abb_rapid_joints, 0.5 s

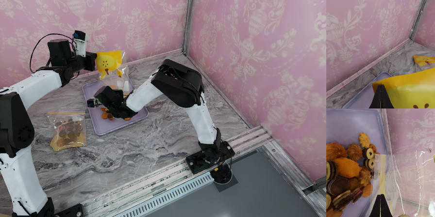R joints 47 115 65 14 43 -51, 417 -23 100, 90 -4 -44, 43 -21 88, 2. L joints -25 119 98 2 15 6, 545 5 246, 72 -61 -32, -65 -76 -1, 0. Camera -200 -9 712, 58 -25 -78, -40 -92 -1
T_ROB_R: MoveAbsJ [47.0,115.1,64.6,14.1,43.4,-51.3], vmax, fine, tool0;
T_ROB_R: g_MoveTo 2.2;
T_ROB_L: MoveAbsJ [-24.7,119.4,98.5,2.0,14.9,6.2], vmax, fine, tool0;
T_ROB_L: g_MoveTo 0.0;

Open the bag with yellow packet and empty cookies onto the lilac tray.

T_ROB_R: g_MoveTo 0.0;
T_ROB_L: MoveAbsJ [-25.2,120.2,99.4,1.3,14.8,5.5], vmax, fine, tool0;
